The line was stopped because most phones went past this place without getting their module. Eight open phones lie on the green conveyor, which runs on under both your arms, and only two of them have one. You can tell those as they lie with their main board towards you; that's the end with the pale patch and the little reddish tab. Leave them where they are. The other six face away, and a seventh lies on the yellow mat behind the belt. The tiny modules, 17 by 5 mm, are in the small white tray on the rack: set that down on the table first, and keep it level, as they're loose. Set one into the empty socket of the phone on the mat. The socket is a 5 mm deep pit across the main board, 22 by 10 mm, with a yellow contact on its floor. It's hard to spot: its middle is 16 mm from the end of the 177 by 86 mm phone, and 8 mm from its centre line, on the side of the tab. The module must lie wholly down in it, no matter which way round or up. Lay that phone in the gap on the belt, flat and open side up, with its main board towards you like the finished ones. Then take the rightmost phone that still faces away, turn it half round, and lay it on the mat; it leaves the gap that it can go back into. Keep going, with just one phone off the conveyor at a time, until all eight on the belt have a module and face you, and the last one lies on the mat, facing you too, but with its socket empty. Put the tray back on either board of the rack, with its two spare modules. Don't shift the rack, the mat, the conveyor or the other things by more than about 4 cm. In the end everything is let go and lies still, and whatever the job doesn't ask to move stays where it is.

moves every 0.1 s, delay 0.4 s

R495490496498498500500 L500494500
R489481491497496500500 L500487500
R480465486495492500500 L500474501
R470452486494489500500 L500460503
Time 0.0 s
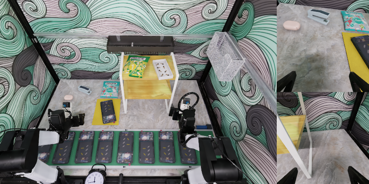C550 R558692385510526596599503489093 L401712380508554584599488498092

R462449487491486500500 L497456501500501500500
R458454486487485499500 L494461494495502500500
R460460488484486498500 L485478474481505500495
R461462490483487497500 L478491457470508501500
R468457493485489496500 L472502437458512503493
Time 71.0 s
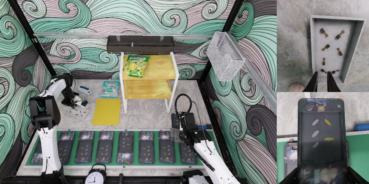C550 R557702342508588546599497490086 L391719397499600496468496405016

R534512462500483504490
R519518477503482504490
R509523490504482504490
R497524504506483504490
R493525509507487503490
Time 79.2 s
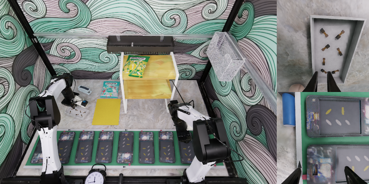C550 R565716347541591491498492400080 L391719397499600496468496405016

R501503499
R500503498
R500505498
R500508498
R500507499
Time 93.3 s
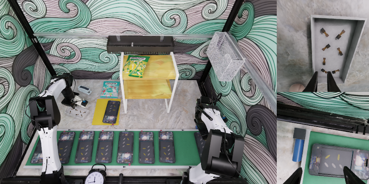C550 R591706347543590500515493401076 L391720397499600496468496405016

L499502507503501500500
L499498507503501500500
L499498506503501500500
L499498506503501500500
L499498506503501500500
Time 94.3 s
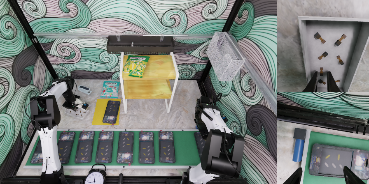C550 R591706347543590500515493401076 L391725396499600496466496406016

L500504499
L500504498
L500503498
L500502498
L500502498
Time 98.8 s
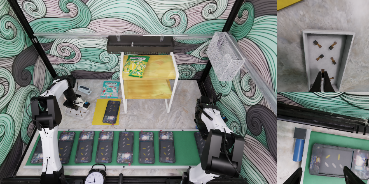C550 R591706347543590500515493401076 L397720392500599489468490406004

L578483486510483497500
L575487486510483496500
L558493492509485496500
L542498498509487495500
L523499505509489495500
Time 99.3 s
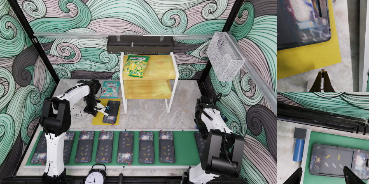C550 R591706347543590500515493401076 L431718379498599488475488404004

L511501509508492496500
L508495510508495496500
L508491511508497496500
L508490509507498496500
L507489508507499497500
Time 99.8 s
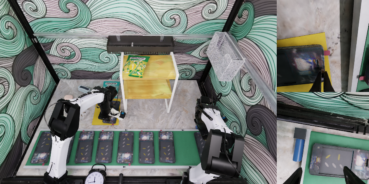C550 R591706347543590500515493401076 L449722373499599489486489402004

L507489508506499497500
L507489507506499497500
L506488507506499497500
L505488505505500497500
L503489504504500498500
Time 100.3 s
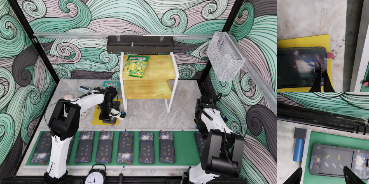C550 R591706347543590500515493401076 L449724374500600491489491401004

L502492503
L501498501
hold
hold
hold
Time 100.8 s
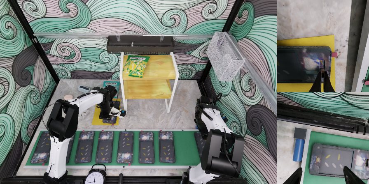C550 R591706347543590500515493401076 L450721376502600496490496401004

L501504499
L502506499
L503508499
L504510498499499500500
L503510498
L502511498
L501510498
L500509498
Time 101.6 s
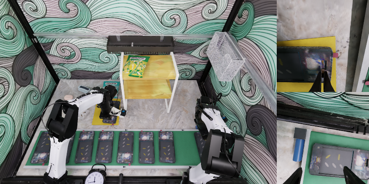C550 R591706347543590500515493401076 L451721376503600497490498401004

L499509498
L499509498
L499509498
L499509498
L499509497
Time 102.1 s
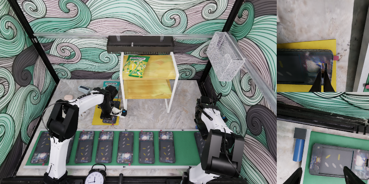C550 R591706347543590500515493401076 L452721376503600498491498400004

L499508498
L499504498
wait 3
L500499500500500500514
L500499500500500500513
L500499500500500500508
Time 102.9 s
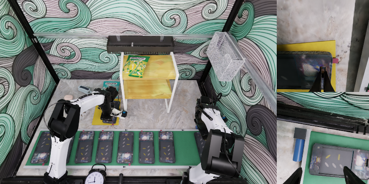C550 R591706347543590500515493401076 L452724375503600496491496400004

hold
hold
hold
L500493500
L500486500
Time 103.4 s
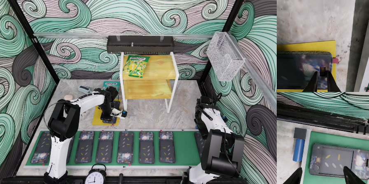C550 R591706347543590500515493401076 L452724375503600496491496400016

L500474501
L501463502
L502460504501500491513
L500461502501501484513
L500469503501501470533
L499475508502502458526
L502488510502503454534
L509497513504504453521
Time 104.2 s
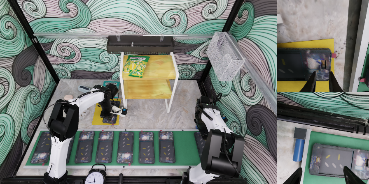C550 R591706347543590500515493401076 L453718376505600494491495401025

L516502512506505462516
L518505510507506471505
L516506509507505482500
L512509507506504488500
L508505505505503493500
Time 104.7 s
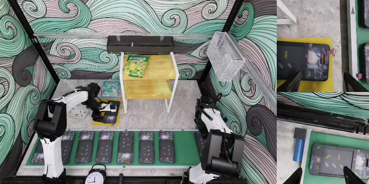C550 R591706347543590500515493401076 L448716376547588491495493400075

L506501504504503495500
L504499503503503496500
L503499502502503496500
L503499502502502496500
L504499502502502496500
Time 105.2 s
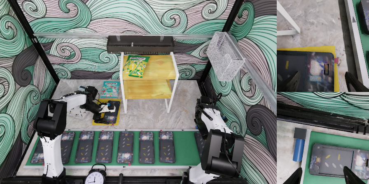C550 R591706347543590500515493401076 L452719377561579493492498400078

L503499502502502497500
hold
hold
hold
hold
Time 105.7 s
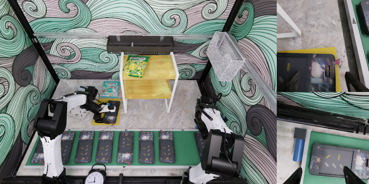C550 R591706347543590500515493401076 L453719378562578494490500400078

hold
L498502501
L497505502
L497508503
L497509504
L498506503
L498502502
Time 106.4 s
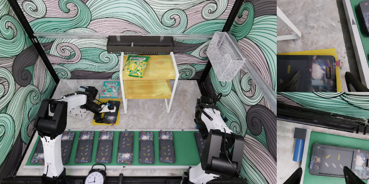C550 R591706347543590500515493401076 L453719378564577493489501401078

L499499502
L499499502
L499499502
L499499501
L499502501
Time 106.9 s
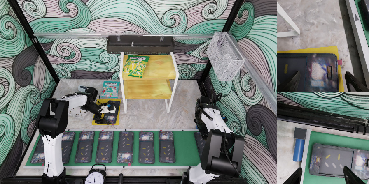C550 R591706347543590500515493401076 L453722378563577493489500401078

L499505501
L499506501
L499509500
L499511498
L499509498
L499510497
L500500500500500500500
hold
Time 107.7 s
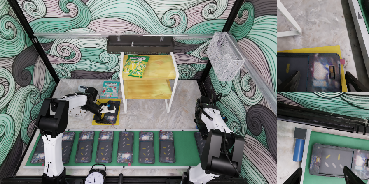C550 R591706347543590500515493401076 L453723380564577494489501401078

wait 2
L500502500500500500496
L500503500
L500503500500500500460
L500503499500500500460
L499503500500500501460
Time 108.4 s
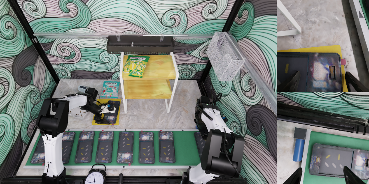C550 R591706347543590500515493401076 L453724380564577494489502401078

L499504501500499501460
L499503500500499501460
L499503500500499501460
L499495500
L499486501
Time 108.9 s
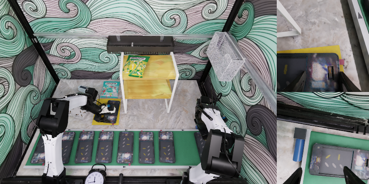C550 R591706347543590500515493401076 L453724379565576494489502401058

L499473500
L499460501
L499444499
L500431497
L498433478503500500490
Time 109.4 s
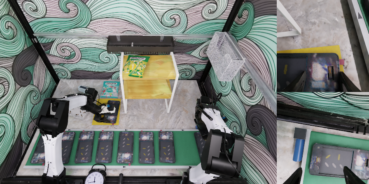C550 R591706347543590500515493401076 L453724379565576494489502401058

L496441461503499500490
L494460435
L493475421
L509484422501498500490
L525485430503498499490
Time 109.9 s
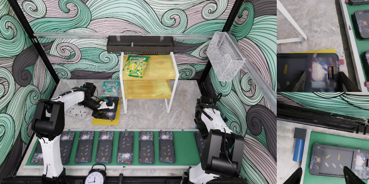C550 R591706347543590500515493401076 L452712379564577494489501401058

L551485451505497498490
L567485469505496498490
L578487486505493497490
L581488494505491497490
L582489498504489497490
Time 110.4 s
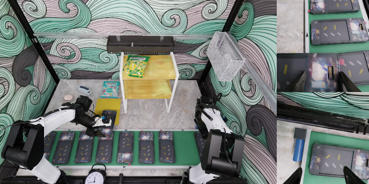C550 R591706347543590500515493401076 L454705344562577491489497401058

L584489501504488497490
L589484504505488495490
L591478505507489493490
L592477504507489493490
L592477502506490493490
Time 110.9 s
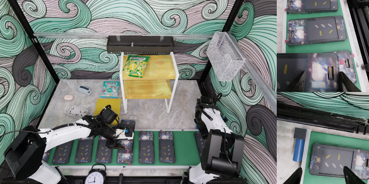C550 R591706347543590500515493401076 L483707330560579488486496401058

L591478499506490493490
L590478497505491493490
L589479495505491494490
L587479494504492495490
L580481493504492496490
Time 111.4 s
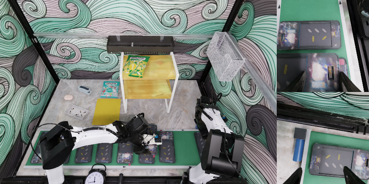C550 R591706347543590500515493401076 L517708325559580492491498400058

L573482492503492497490
L553488495503493498490
L536493498502494498490
L515501502502495499490
L507503505503495499490
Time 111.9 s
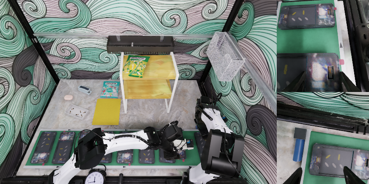C550 R591706347543590500515493401076 L553708320563578497494500400058

L505500508504496497490
L506497507504496495490
L508493507504497494490
L511485507504497493490
L511481508504497493490
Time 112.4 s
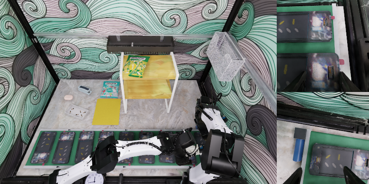C550 R591706347543590500515493401076 L563714316560580497497499400058

L510480508503497493490
L510481508503498493490
L510481507503498493490
L509482507503498494490
L507484506503498495490
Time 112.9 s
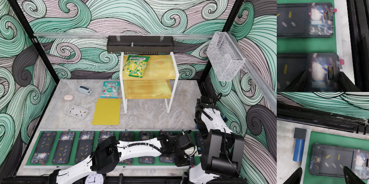C550 R591706347543590500515493401076 L563717316559580498497500400058

L505485504502499496490
L504487503502499497490
L503488502
L502488501
L502489500
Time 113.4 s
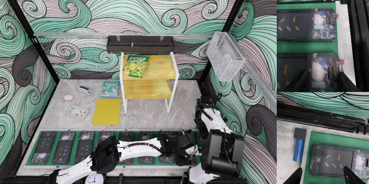C550 R591706347543590500515493401076 L564716317562578500499501400058

L501490500
L501491499
L501492499
L501492499
L500493499
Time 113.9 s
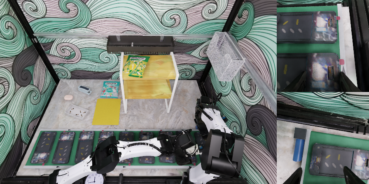C550 R591706347543590500515493401076 L565715318563578502500502400058

L500494499
L500495499
hold
L499502499
L499503499
L499503499
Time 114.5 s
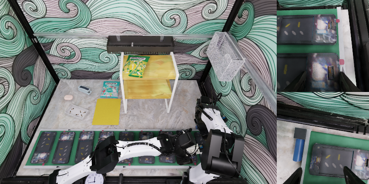C550 R591706347543590500515493401076 L565713318564577502500503400058

L499503499
L499506500
L499509500
L499510500500501501490
L499513500
L498516500
L498517500499502501490
L498520500
L499519501
L499519501
L498519501
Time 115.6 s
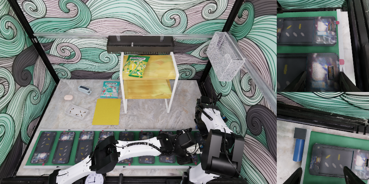C550 R591706347543590500515493401076 L565713318564577502500503400058

L498518501
L498518501
L498518501
L498518501
L497517500500502502490
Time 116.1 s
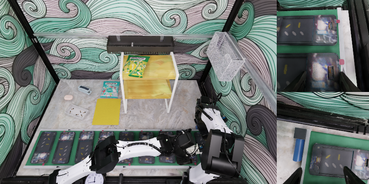C550 R591706347543590500515493401076 L566714318565576502500503400058

L498518499
L499519498
L500515498
L501515499
L500518499
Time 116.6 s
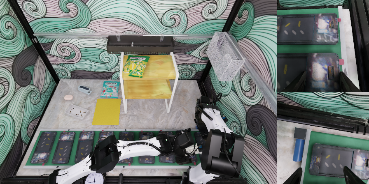C550 R591706347543590500515493401076 L565715319565576502499503400058

L499519498
L498522498
L498523498
L498522499
L499523499
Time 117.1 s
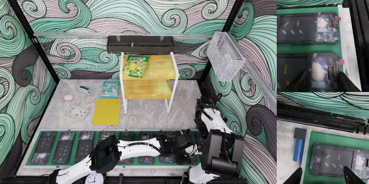C550 R591706347543590500515493401076 L565716319566575502498504400058

L499524499
L498524498499500503490
L500500500500500500490
hold
hold
